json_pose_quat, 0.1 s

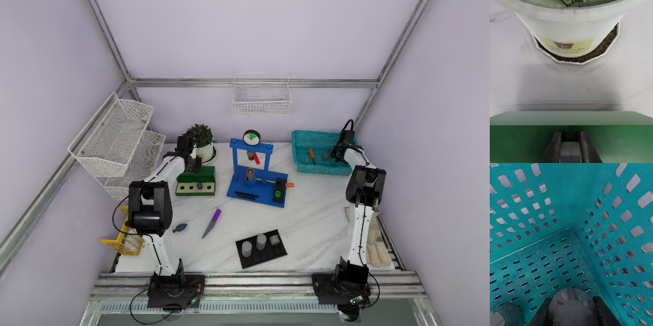R 604 -477 40, 53 -34 -78, -53 -85 2, 36. L 483 293 104, 52 0 -85, 1 -100 0, 16. Camera -117 57 869, 63 -1 -77, -1 -100 0
{"right": {"position": [0.604, -0.477, 0.040], "rotation": [0.098, 0.908, -0.256, 0.318], "gripper": 0.036}, "left": {"position": [0.483, 0.293, 0.104], "rotation": [0.001, 0.963, 0.004, 0.271], "gripper": 0.016}}

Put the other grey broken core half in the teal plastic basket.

{"right": {"position": [0.609, -0.475, 0.036], "rotation": [0.087, 0.907, -0.246, 0.330], "gripper": 0.030}, "left": {"position": [0.480, 0.293, 0.103], "rotation": [-0.003, 0.966, 0.006, 0.260], "gripper": 0.015}}
